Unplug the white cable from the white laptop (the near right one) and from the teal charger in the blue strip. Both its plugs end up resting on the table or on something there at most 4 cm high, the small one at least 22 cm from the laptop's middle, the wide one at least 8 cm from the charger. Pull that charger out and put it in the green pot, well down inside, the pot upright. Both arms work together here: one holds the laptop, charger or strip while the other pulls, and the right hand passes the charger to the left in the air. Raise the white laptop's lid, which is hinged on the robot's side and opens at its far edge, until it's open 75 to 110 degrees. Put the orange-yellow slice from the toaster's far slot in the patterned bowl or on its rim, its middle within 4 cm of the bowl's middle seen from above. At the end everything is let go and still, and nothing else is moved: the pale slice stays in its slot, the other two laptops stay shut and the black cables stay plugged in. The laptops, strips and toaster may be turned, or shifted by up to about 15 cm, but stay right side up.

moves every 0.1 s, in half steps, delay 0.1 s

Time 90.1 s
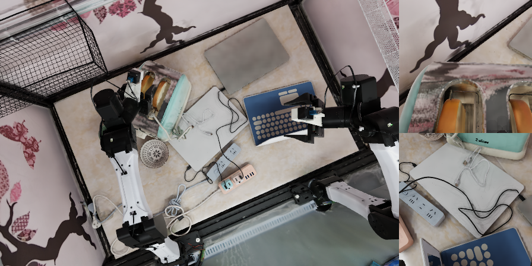C586 R565670272424564502504502600093 L456687305528554579594501466045

L503526490494500499500
L505526489492500499500
L505528487492500499500
L505528487492500499500
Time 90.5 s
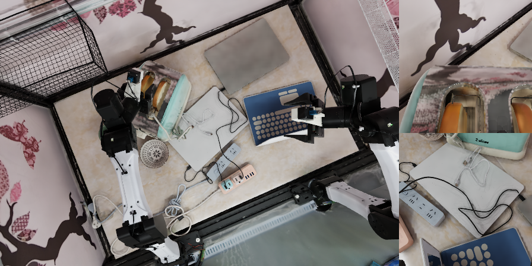C586 R565670272424564502504502600093 L456687306528553580594501466045

L504526485490500499500
L504526485490498499500
L504526485488500497500
L504526485488500497477
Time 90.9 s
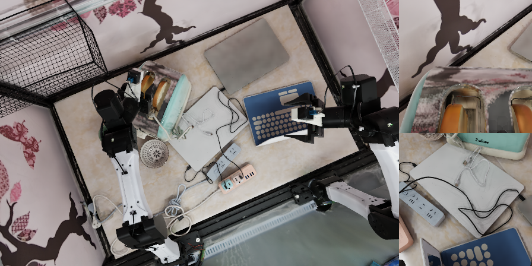C586 R565670272424564502504502600093 L456687306528552581594502466045

L505526487488500497477
L499524488490498499486
L491524493492496501500
L491522493492496501500
